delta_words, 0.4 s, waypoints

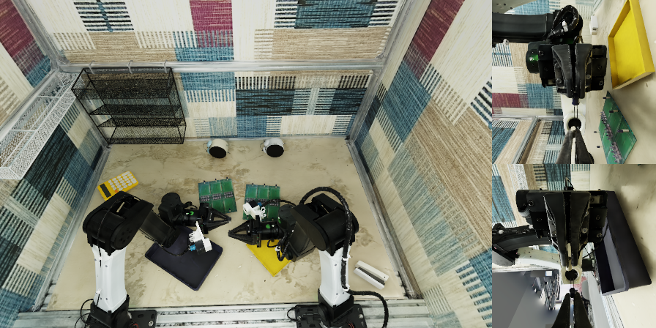R -46 780 353, -100 2 -7, 2 100 -6, 3. L -69 781 402, 100 2 -5, -2 100 -5, 3. Camera 884, 0 77 63, 100 1 0

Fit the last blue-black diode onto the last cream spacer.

R left 1 up 8 away 3 tipaway 3 tipleft 1 close 3 L right 1 up 10 away 1 tipaway 2 close 3
